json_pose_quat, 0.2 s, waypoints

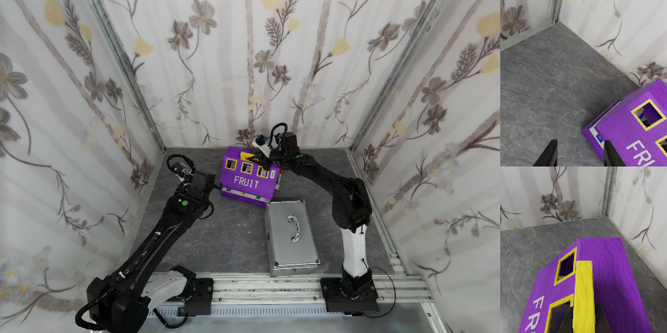R 476 56 227, 28 90 -34, 96 -29 1, 16. L 317 264 270, 80 27 -53, 50 -79 36, 37. Camera -127 73 901, 63 -1 -77, -1 -100 1
{"right": {"position": [0.476, 0.056, 0.227], "rotation": [0.339, -0.657, -0.488, -0.464], "gripper": 0.016}, "left": {"position": [0.317, 0.264, 0.270], "rotation": [0.028, 0.812, 0.326, 0.483], "gripper": 0.037}}

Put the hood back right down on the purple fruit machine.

{"right": {"position": [0.478, 0.056, 0.199], "rotation": [0.342, -0.667, -0.479, -0.458], "gripper": 0.001}, "left": {"position": [0.317, 0.264, 0.269], "gripper": 0.038}}
